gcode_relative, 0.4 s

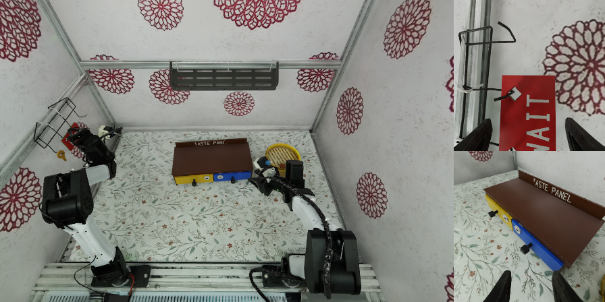R 329 -187 172, 56 72 -40, 79 -61 1, 41. L 461 546 263, 51 86 8, 1 8 -100, 78. Camera -139 -87 894, 64 1 -77, 0 -100 -1

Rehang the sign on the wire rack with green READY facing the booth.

T1 G91 G1 X0.0 Y0.0 Z0.0 A0.0 B0.0 C0.0 S42.1
T2 G91 G1 X1.5 Y2.6 Z0.5 A0.0 B0.0 C0.0 S78.3
